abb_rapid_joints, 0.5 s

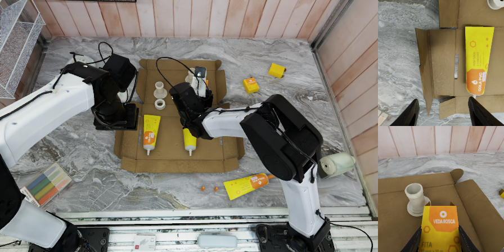R joints 41 127 72 19 48 26, 474 -58 51, 89 -21 -40, -22 -98 3, 42. L joints -24 98 74 -62 -2 -22, 301 178 98, 9 -1 -100, -2 -100 0, 63. Camera -5 8 702, 45 -3 -89, -2 -100 3
T_ROB_R: MoveAbsJ [41.1,127.4,72.3,19.2,48.2,26.3], vmax, fine, tool0;
T_ROB_R: g_MoveTo 42.1;
T_ROB_L: MoveAbsJ [-23.8,97.6,74.3,-61.5,-2.0,-22.4], vmax, fine, tool0;
T_ROB_L: g_MoveTo 62.7;

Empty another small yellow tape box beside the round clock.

T_ROB_R: MoveAbsJ [42.2,130.8,79.0,6.9,53.7,38.2], vmax, fine, tool0;
T_ROB_R: g_MoveTo 41.0;
T_ROB_L: g_MoveTo 63.0;
